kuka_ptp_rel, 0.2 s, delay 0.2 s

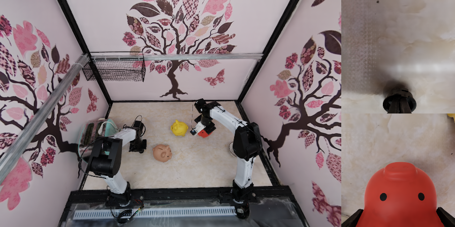R joints 23 113 96 -66 9 -103, 383 -174 114, 16 -11 -98, 81 58 7, 83. L joints -9 98 53 -43 3 -11, 277 251 19, 4 -4 -100, 2 -100 4, 1. Camera -135 62 883, 65 -1 -76, -2 -100 0

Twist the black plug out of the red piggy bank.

R: PTP_REL {A1 0.02, A2 -0.09, A3 -0.21, A4 0.25, A5 -0.02, A6 -0.02}
R: GRIP(42.2)
L: PTP_REL {A1 -0.05, A2 -0.06, A3 0.02, A4 -0.04, A5 -0.03, A6 0.14}
L: GRIP(0.0)
